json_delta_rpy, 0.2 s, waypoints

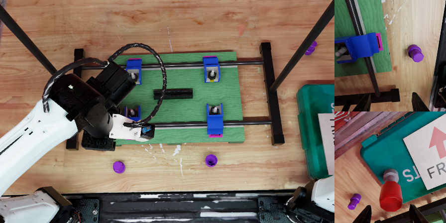R 299 -449 149, 0 0 -100, -86 51 0, 49. L 175 165 134, 0 2 -100, -99 11 1, 49. Camera -7 3 846, 32 3 -95, -1 -100 -3

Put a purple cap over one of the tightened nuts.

{"right": {"position": {"x": 0.0, "y": 0.8, "z": 27.0}, "rotation": {"roll": 0.1, "pitch": -0.4, "yaw": 0.0}}, "left": {"position": {"x": -51.4, "y": -8.3, "z": -16.1}, "rotation": {"roll": -1.3, "pitch": -0.8, "yaw": -11.5}, "grip": 0.53}}
